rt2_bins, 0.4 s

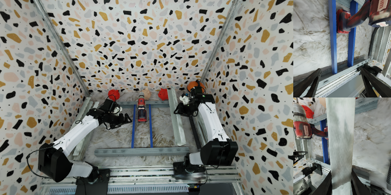R 279 -260 242, 31 44 -84, -7 -87 -48, 36. L 265 95 187, 19 -53 -83, -3 -85 53, 93. Camera -144 -22 891, 67 -5 -74, -9 -100 -1

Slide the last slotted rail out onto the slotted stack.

0 130 173 161 185 119 122 255 139 132 170 69 130 131 0
